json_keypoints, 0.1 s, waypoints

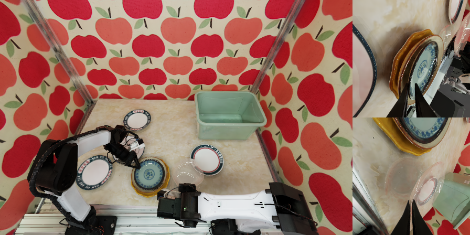R 124 -100 84, 60 -3 -80, 80 -4 60, 5. L 237 136 52, -31 -60 -74, -36 -65 67, 14. Camera -54 -55 793, 63 0 -77, 0 -100 0
{"right": {"points": [52.0, -95.7, 180.0, 113.9, -99.4, 76.5, 133.8, -100.2, 91.4]}, "left": {"points": [274.5, 207.9, 140.6, 231.3, 125.3, 63.2, 243.3, 147.1, 40.5]}}

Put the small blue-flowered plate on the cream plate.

{"right": {"points": [58.3, -64.5, 195.2, 125.3, -51.1, 96.0, 140.8, -50.2, 108.6]}, "left": {"points": [279.6, 219.8, 155.2, 235.5, 139.3, 75.9, 248.5, 163.0, 52.6]}}
